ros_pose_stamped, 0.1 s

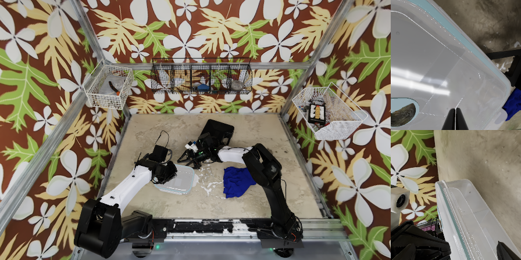R 296 142 73, -25 90 -37, 3 -37 -93, 83. L 233 180 78, 22 -39 -89, 46 -77 45, 0. Camera -104 63 864, 63 1 -78, 0 -100 -1
right_pose: {position: {x: 0.2958, y: 0.1420, z: 0.0728}, orientation: {x: -0.822, y: -0.085, z: 0.096, w: 0.555}}
right_gripper: {position: 0.0835}
left_pose: {position: {x: 0.2330, y: 0.1799, z: 0.0783}, orientation: {x: 0.938, y: 0.258, z: 0.056, w: 0.223}}
left_gripper: {position: 0.0000}

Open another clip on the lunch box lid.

right_pose: {position: {x: 0.2901, y: 0.1458, z: 0.1012}, orientation: {x: -0.804, y: -0.106, z: 0.090, w: 0.578}}
right_gripper: {position: 0.0831}
left_pose: {position: {x: 0.2090, y: 0.1939, z: 0.0634}, orientation: {x: 0.943, y: 0.263, z: 0.037, w: 0.200}}
